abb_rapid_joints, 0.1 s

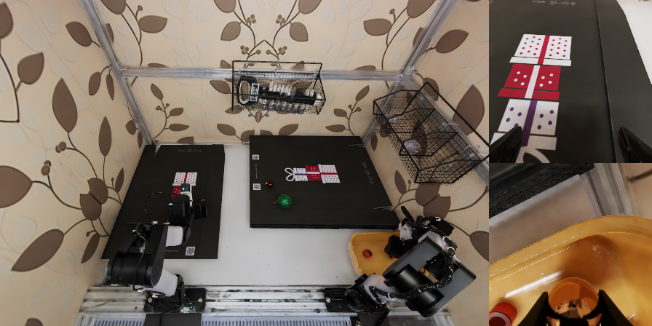R joints -55 76 39 -40 -6 -30, 149 -489 35, 21 -10 -97, -43 -90 0, 46. L joints -3 88 20 31 -4 -4, 355 295 45, 82 2 -58, 4 -100 2, 93. Camera -123 79 885, 64 -1 -77, -1 -100 1
T_ROB_R: MoveAbsJ [-55.3,76.2,38.6,-40.3,-5.9,-29.6], vmax, fine, tool0;
T_ROB_R: g_MoveTo 46.2;
T_ROB_L: MoveAbsJ [-3.3,87.5,20.2,31.3,-3.8,-4.1], vmax, fine, tool0;
T_ROB_L: g_MoveTo 93.0;

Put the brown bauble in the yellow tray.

T_ROB_R: MoveAbsJ [-55.3,75.3,37.4,-37.2,-8.2,-29.1], vmax, fine, tool0;
T_ROB_R: g_MoveTo 40.7;
